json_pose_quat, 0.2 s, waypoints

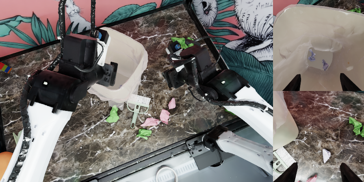R 317 -232 183, 61 8 -79, 16 -99 3, 74. L 380 7 266, 47 -37 -80, -63 -78 0, 65. Camera 131 -10 750, 26 -10 -96, -36 -93 0
{"right": {"position": [0.317, -0.232, 0.183], "rotation": [0.014, -0.942, -0.079, -0.326], "gripper": 0.074}, "left": {"position": [0.380, 0.007, 0.266], "rotation": [0.104, 0.896, -0.314, 0.297], "gripper": 0.065}}

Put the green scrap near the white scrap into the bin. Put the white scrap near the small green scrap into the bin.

{"right": {"position": [0.317, -0.242, 0.158], "rotation": [0.029, -0.927, -0.092, -0.364]}, "left": {"position": [0.338, 0.028, 0.296], "rotation": [0.122, 0.882, -0.334, 0.308], "gripper": 0.066}}
